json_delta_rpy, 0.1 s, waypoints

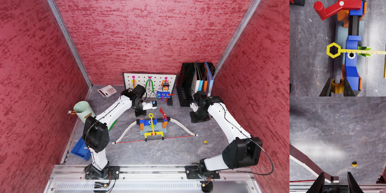R 270 -287 163, 9 -7 -99, 13 -99 8, 37. L 326 51 164, 10 -39 -91, -99 -15 -4, 21. Camera -111 64 879, 63 -2 -77, -1 -100 2

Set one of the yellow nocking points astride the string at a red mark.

{"right": {"position": {"x": -18.8, "y": -35.0, "z": -8.4}, "rotation": {"roll": 2.8, "pitch": -3.0, "yaw": 0.5}, "grip": 0.39}, "left": {"position": {"x": -33.5, "y": -14.7, "z": 8.1}, "rotation": {"roll": -0.3, "pitch": -1.6, "yaw": 2.0}, "grip": 0.00}}
